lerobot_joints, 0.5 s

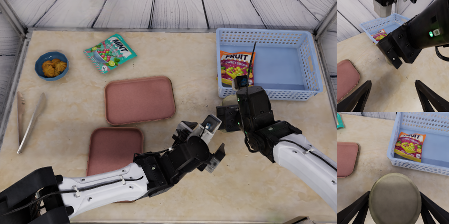R joints 22 84 47 -13 9 10, 361 -191 110, 65 9 -75, 14 -99 1, 85. L joints -63 101 57 11 -19 -12, 267 -101 136, 65 -56 -51, -66 -75 -1, 86. Camera 6 12 856, 42 -1 -91, 0 -100 1
{"right_j1.pos": 22.3, "right_j2.pos": 83.6, "right_j3.pos": 46.7, "right_j4.pos": -13.1, "right_j5.pos": 8.9, "right_j6.pos": 10.2, "right_grip.pos": 99, "left_j1.pos": -63.5, "left_j2.pos": 100.7, "left_j3.pos": 56.7, "left_j4.pos": 10.5, "left_j5.pos": -18.8, "left_j6.pos": -12.3, "left_grip.pos": 100}

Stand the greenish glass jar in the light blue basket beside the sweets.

{"right_j1.pos": 22.1, "right_j2.pos": 84.7, "right_j3.pos": 48.0, "right_j4.pos": -13.1, "right_j5.pos": 8.5, "right_j6.pos": 10.1, "right_grip.pos": 99, "left_j1.pos": -63.5, "left_j2.pos": 100.7, "left_j3.pos": 56.7, "left_j4.pos": 10.5, "left_j5.pos": -18.8, "left_j6.pos": -12.3, "left_grip.pos": 100}
